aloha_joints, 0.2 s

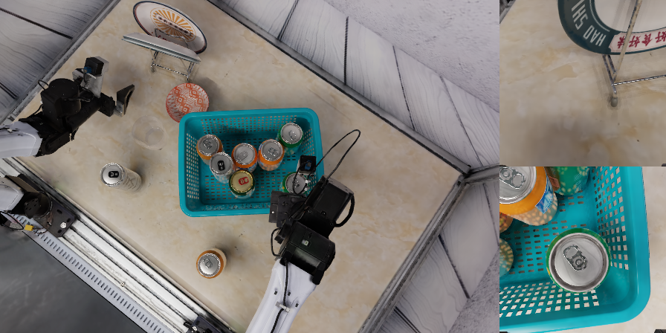R joints 7 98 88 -57 -9 -24, 398 -235 185, 37 20 -91, 53 -85 2, 80. L joints 2 87 24 34 -6 0, 382 336 85, 87 13 -48, 11 -99 -6, 88. Camera 277 -188 960, 15 11 -98, 59 -81 0
[0.029, 1.517, 0.419, 0.586, -0.110, 0.002, 1.00, 0.119, 1.709, 1.529, -0.994, -0.162, -0.424, 0.90]

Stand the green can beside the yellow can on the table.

[0.029, 1.517, 0.419, 0.586, -0.110, 0.002, 1.00, 0.113, 1.725, 1.534, -0.991, -0.190, -0.435, 0.90]
